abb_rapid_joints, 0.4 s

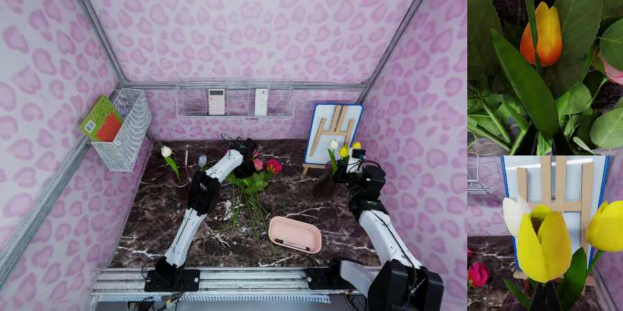R joints -16 63 38 11 -13 -2, 372 -366 253, 97 -4 -25, -4 -100 -2, 1. L joints -32 146 133 -65 6 -46, 447 2 39, 11 -19 -98, 21 -95 21, 16. Camera -103 68 885, 63 0 -77, -1 -100 -1
T_ROB_R: MoveAbsJ [-15.7,62.9,37.8,10.8,-13.3,-1.8], vmax, fine, tool0;
T_ROB_R: g_MoveTo 1.1;
T_ROB_L: MoveAbsJ [-31.9,146.0,133.1,-65.1,5.5,-45.6], vmax, fine, tool0;
T_ROB_L: g_MoveTo 16.1;

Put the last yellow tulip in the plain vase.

T_ROB_R: MoveAbsJ [-15.8,63.4,37.8,10.9,-13.5,-1.9], vmax, fine, tool0;
T_ROB_R: g_MoveTo 0.0;
T_ROB_L: MoveAbsJ [-31.9,145.9,133.1,-65.6,5.4,-45.5], vmax, fine, tool0;
T_ROB_L: g_MoveTo 15.1;
